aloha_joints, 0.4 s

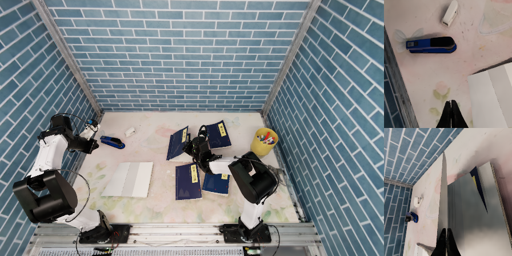R joints 34 103 48 29 1 58, 406 -37 102, 75 48 -45, -3 -65 -76, 3. L joints 25 89 76 -55 20 40, 346 397 172, 46 -17 -87, -34 -94 0, 0. Camera -134 -58 887, 64 -1 -77, -1 -100 1
[0.430, 1.555, 1.323, -0.960, 0.353, 0.702, 0.00, 0.587, 1.798, 0.840, 0.499, 0.019, 1.018, 0.03]

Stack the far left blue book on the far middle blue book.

[0.430, 1.555, 1.323, -0.960, 0.353, 0.702, 0.00, 0.593, 1.877, 0.824, 0.634, 0.004, 1.033, 0.00]
